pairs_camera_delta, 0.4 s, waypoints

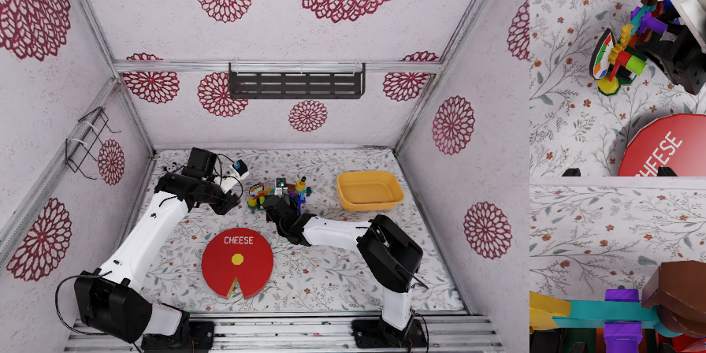R 49 86 935, -8 -35 93, 100 -5 6, 42. L -100 62 787, 41 17 90, 63 66 -41, 45. Camera 885, 0 -64 -77

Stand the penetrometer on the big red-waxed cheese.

R: position x=-3 y=-7 z=+18 rotation rx=-0.1 ry=-0.4 rz=-1.2 grip=+1 | L: position x=+0 y=-1 z=+0 rotation rx=+0.1 ry=+0.0 rz=+0.0 grip=+1
